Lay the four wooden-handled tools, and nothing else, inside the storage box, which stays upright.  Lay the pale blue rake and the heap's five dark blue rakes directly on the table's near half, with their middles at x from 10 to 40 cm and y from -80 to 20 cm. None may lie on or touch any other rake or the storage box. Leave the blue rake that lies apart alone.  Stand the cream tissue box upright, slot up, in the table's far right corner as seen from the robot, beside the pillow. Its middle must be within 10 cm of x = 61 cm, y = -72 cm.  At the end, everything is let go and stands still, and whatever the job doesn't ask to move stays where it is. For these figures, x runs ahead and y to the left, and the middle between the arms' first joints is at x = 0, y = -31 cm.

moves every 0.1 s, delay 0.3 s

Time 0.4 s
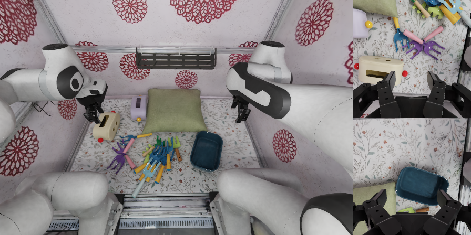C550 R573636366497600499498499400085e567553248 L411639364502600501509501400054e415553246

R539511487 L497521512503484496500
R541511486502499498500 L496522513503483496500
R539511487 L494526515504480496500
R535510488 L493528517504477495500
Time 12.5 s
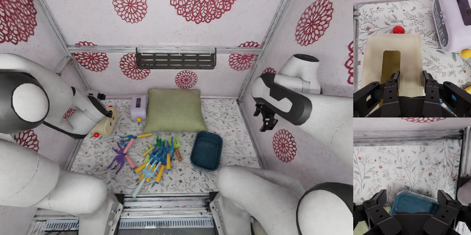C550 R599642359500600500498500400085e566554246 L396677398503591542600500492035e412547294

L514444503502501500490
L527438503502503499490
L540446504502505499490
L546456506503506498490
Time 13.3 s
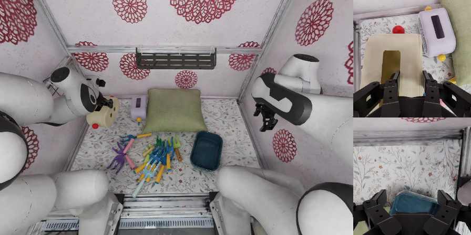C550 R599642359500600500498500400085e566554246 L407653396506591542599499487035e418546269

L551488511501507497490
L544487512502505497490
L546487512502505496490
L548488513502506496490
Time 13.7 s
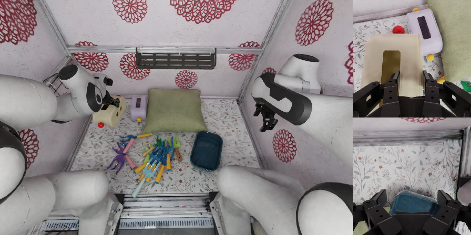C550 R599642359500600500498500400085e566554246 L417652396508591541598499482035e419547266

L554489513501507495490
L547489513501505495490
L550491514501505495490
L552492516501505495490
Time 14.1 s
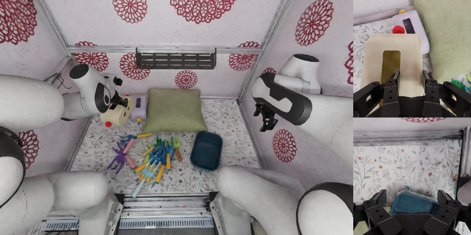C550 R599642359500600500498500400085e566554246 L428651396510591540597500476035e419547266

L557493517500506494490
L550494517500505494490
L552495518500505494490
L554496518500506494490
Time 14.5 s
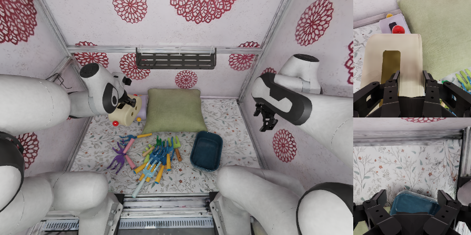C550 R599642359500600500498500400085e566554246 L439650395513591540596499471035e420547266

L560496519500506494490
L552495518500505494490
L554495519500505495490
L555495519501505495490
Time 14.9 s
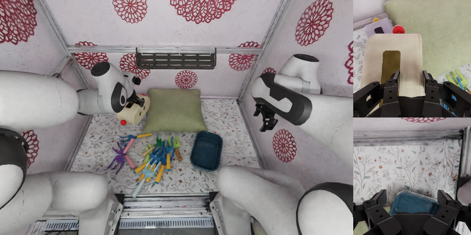C550 R599642359500600500498500400085e566554246 L451650396516591538594498465035e420546269

L560495519501506495490
L552495518501505495490
L554495519501506496490
L555496520501506496490
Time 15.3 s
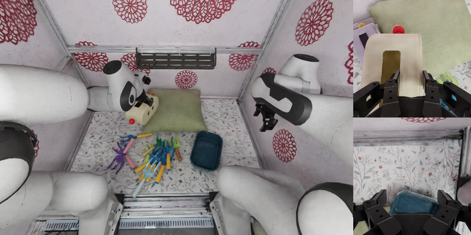C550 R599642359500600500498500400085e566554246 L463650397519591537592497461035e421546274

L560496521501506496490
L553496520501505496490
L555496520501506496490
L557496520501506495490
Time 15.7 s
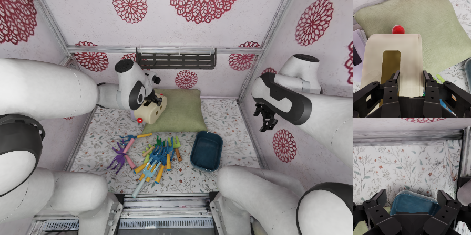C550 R599642359500600500498500400085e566554246 L475650398521591535589497456035e423546278

L561496520501506495490
L554496519501505495490
L556496519501505495490
L558496519501506495490
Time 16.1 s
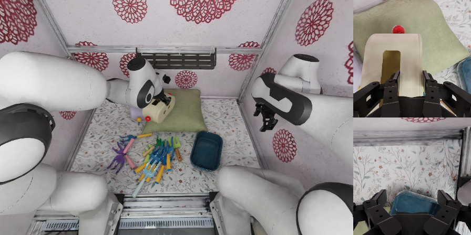C550 R599642359500600500498500400085e566554246 L486650400523591534587497451035e424546285

L563496519501507495490
L556496518501505495490
L558497518500505495490
L559497518500506495490
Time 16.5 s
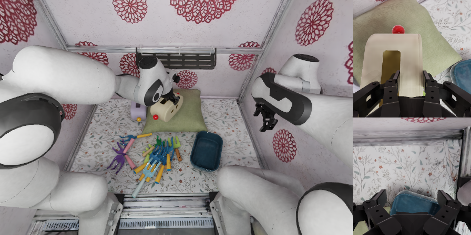C550 R599642359500600500498500400085e566554246 L498650401524591533584497446035e426547292

L563497518500506496490
L555497516500505496490
L557498516499505496490
L557498516499506496490
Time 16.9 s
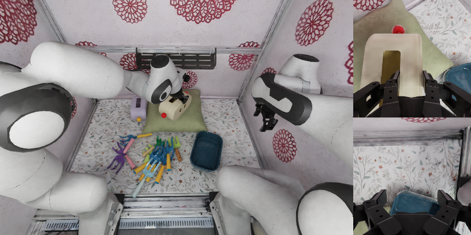C550 R599642359500600500498500400085e566554246 L510649403526591533581498442035e427549299

L561498517499506497490
L552498516499505497490
L554499517499505497490
L556499517499505498490
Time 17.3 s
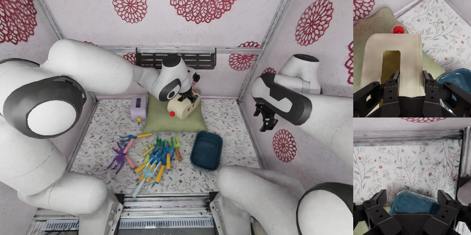C550 R599642359500600500498500400085e566554246 L522649405529590532578498437035e430551307

L560499518499505498490
L553499516499504498490
L555500516500504498490
L557501517500505498490
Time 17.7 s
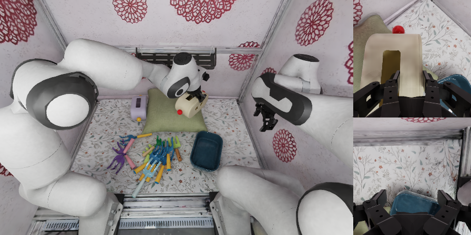C550 R599642359500600500498500400085e566554246 L534649407530590530574498433035e433555314

L561501518500505498490
L553501516500504498490
L555503516500504498490
L556504516500504498490
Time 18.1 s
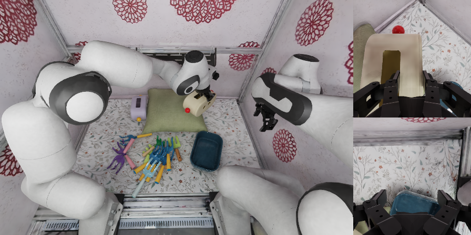C550 R599642359500600500498500400085e566554246 L545648408531590529571498430035e438560320

L561504517501505499490
L553504515501504498490
L555508515501505498490
L556513515500505499490
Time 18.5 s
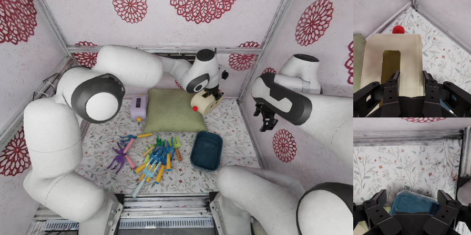C550 R599642359500600500498500400085e566554246 L557648410532590528568499427035e445566326

L559515516501506499490
L551513514501505499490
L550521513501506499490
L548528513501506499490
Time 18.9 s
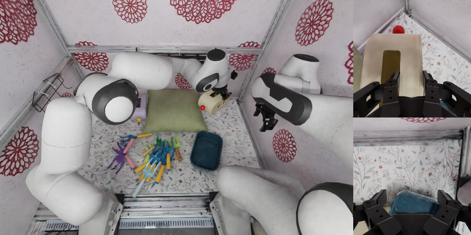C550 R599642359500600500498500400085e566554246 L569650412533591527565499424035e452574330

L548534513502507499490
L541528511502506499490
L534531509502505499490
L527530508502504499490
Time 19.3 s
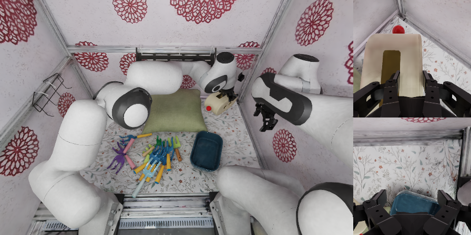C550 R599642359500600500498500400085e566554246 L579655414533591526563499422035e460585333

L521528507502504499490
L518525505502504499490
L518521504502504498490
L517515503503504498490
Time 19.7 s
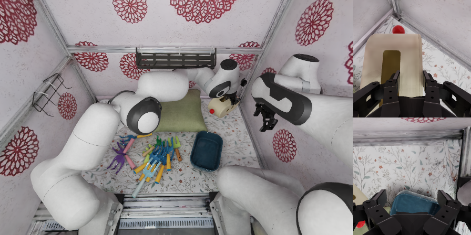C550 R599642359500600500498500400085e566554246 L585664416533591525562499421035e466595335

L517512503503503498490
L517511503503503497490
L516511503503503497490
L516512503503503497490
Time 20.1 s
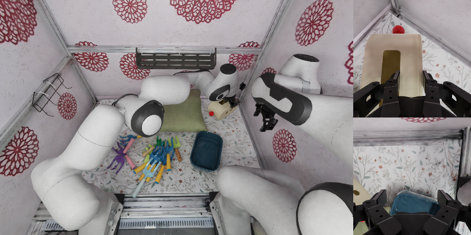C550 R599642359500600500498500400085e566554246 L586670416533591524561499421035e468599336

L516513503503503497490
L516513502503503497490
L516510502503503497490
L516507502503503498490
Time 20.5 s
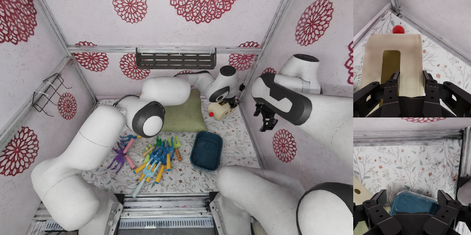C550 R599642359500600500498500400085e566554246 L586673417533591525561499421035e468600336

L515504502503503498490
L515502502503503498490
L515502502503503498490
L514503501503503498490
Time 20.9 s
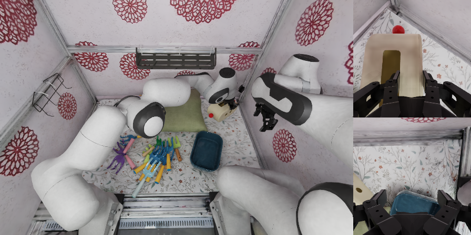C550 R599642359500600500498500400085e566554246 L586675417533591525561499421035e468602336

L513503501502503498490
L511501503502502497490
L507497504
L502495505
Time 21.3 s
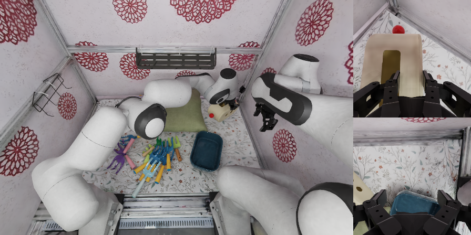C550 R599642359500600500498500400085e566554246 L588676416533591525560501420035e469603336

L499495503
L498496500
L499498498
L498500497
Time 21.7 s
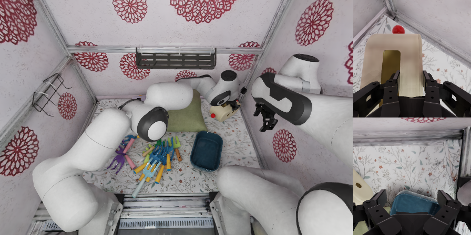C550 R599642359500600500498500400085e566554246 L590676417535590527559501419035e471606335

L498500497
L498500497
L498500498
L498500498
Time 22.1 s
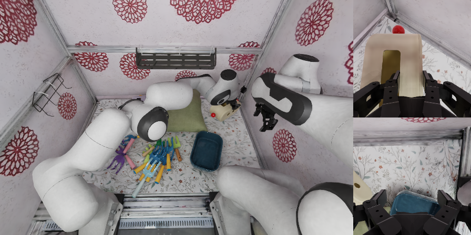C550 R599642359500600500498500400085e566554246 L591676418536589527559501419035e471606335

L498500498
L498500498
L498500498
L498500498
L498499499
L498499500
hold
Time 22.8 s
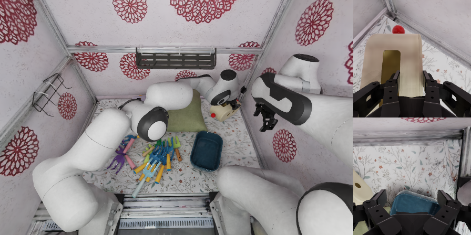C550 R599642359500600500498500400085e566554246 L591676417536590526559500419035e471606335

hold
hold
hold
hold
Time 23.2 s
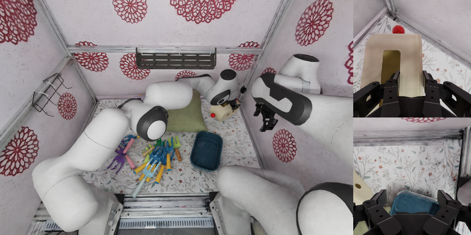C550 R599642359500600500498500400085e566554246 L590676417535590526559500419035e470605335

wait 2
L501510500
L501520500
L501533500
L501543502
L502542503
L503537504
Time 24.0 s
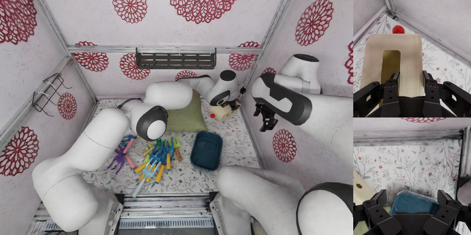C550 R599642359500600500498500400085e566554246 L590678417535590526558500419035e470605336

L504528504
L505520504
L506511504
L507506504
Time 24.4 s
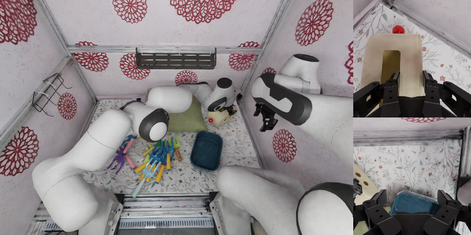C550 R599642359500600500498500400085e566554246 L589689416535590525558499419035e471609337

L506505504
L506505504
L506505504
L506505504
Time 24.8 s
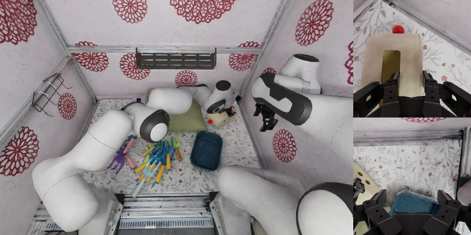C550 R599642359500600500498500400085e566554246 L588692416536590525558499419035e471611337

L506505504501499500515
L505504504501499500515
L503504503500499500515
L500503503500499501508
L499501502
L499498502
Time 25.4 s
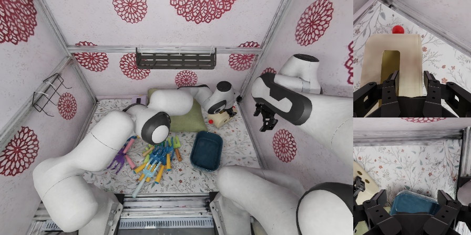C550 R599642359500600500498500400085e566554246 L590692417536590526558500419046e472613336

L499497500
L499497500
L499499499
hold
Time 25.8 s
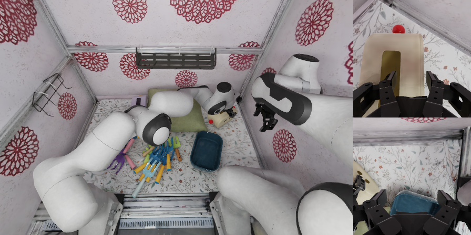C550 R599642359500600500498500400085e566554246 L590693417536590526559500419050e473615336

hold
L495488496
L492475494
L480466484498499502500
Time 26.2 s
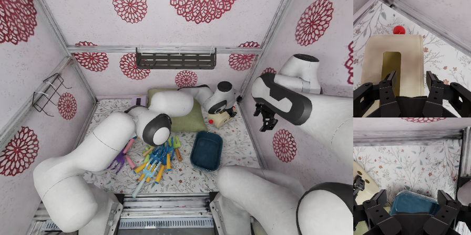C550 R599642359500600500498500400085e566554246 L590693418535590526559500419050e473614336

L468460475496497503500
L456466467494496505490
L448474462493495507490
L448484462494496507492
L446492459493496507500
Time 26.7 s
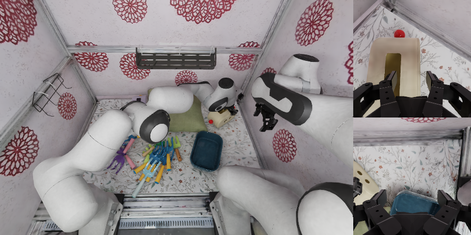C550 R599642359500600500498500400085e566554246 L589685415535590526560500420049e471606335

L446497458493495507500
L447498458493495507500
L447499458493495507500
L447499457494495507500
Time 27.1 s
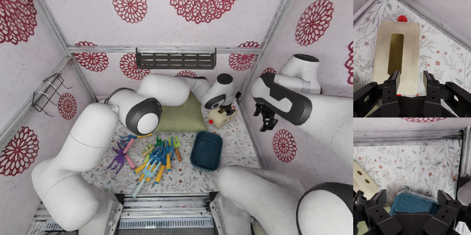C550 R599642359500600500498500400085e566554246 L578679407528593523563500422040e465590333

L446499457494495507500
L457498466495496505500
L457499466495496505500
L456500465495495506500
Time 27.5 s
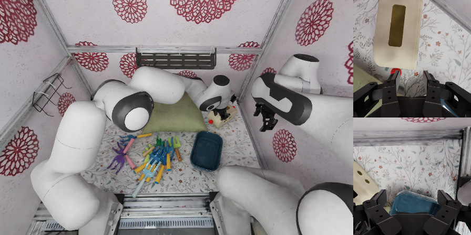C550 R599642359500600500498500400085e566554246 L567680398522596518566499425040e459580329

L452502461494495506500
L459501466495496505500
L457500465495496505500
L455500463495495506500
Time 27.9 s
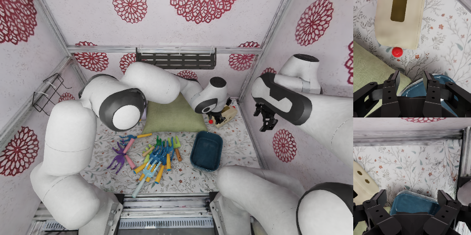C550 R599642359500600500498500400085e566554246 L558680390516598514569500428040e455573325

L452501460495495506500
L460500465496496505500
L458499464496496505500
L456500463495495506500
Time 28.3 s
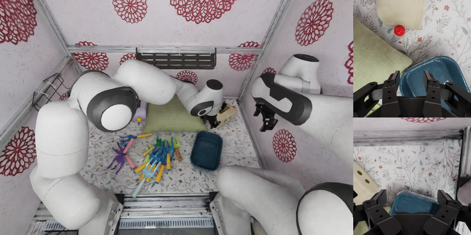C550 R599642359500600500498500400085e566554246 L549681383510599510572500431040e452567322

L452501459495495507500
L460500466496496505500
L459500465497496505500
L457500464497495506500
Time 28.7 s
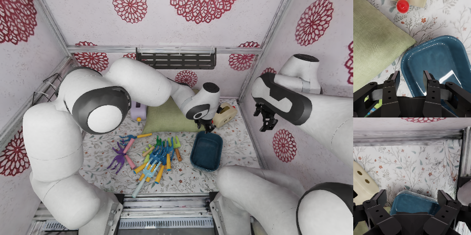C550 R599642359500600500498500400085e566554246 L540682375504600506575501434040e449563317

L452501460496494507500
L459500466497496506500
L458500466497496506500
L456501465497495506500
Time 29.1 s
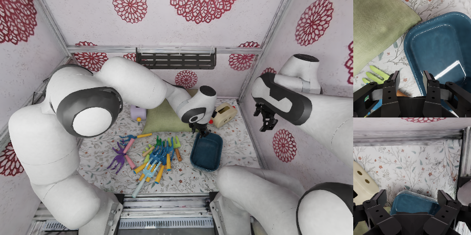C550 R599642359500600500498500400085e566554246 L531683367498600502577503436040e445559313

L452502461497495507500
L459501467498496505500
L457501466498496506500
L455501465498495506500
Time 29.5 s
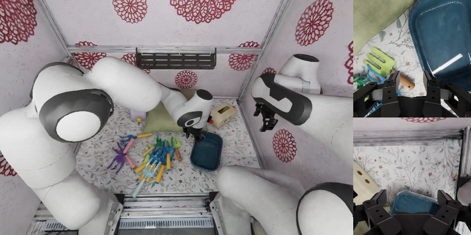C550 R599642359500600500498500400085e566554246 L522684359492600498579505439040e442556309

L451501462497494508500
L459501469498495506500
L458501468499496506500
L456501467499496507500
